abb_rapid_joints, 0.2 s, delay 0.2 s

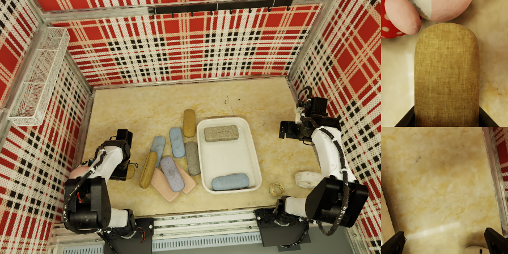R joints -18 77 64 -54 -1 -5, 297 -390 167, 39 -9 -92, -22 -98 0, 92. L joints -3 84 47 -54 -22 -90, 225 358 62, 1 37 -93, 100 -5 -1, 60. Camera -115 46 977, 51 -2 -86, -7 -100 -2
T_ROB_R: MoveAbsJ [-17.6,76.7,63.9,-53.8,-1.5,-4.7], vmax, fine, tool0;
T_ROB_R: g_MoveTo 92.0;
T_ROB_L: MoveAbsJ [-2.7,83.7,46.9,-53.6,-22.2,-90.1], vmax, fine, tool0;
T_ROB_L: g_MoveTo 60.2;

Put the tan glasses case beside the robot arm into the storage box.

T_ROB_L: MoveAbsJ [-3.3,82.8,47.6,-55.7,-22.1,-91.2], vmax, fine, tool0;
T_ROB_L: g_MoveTo 19.1;
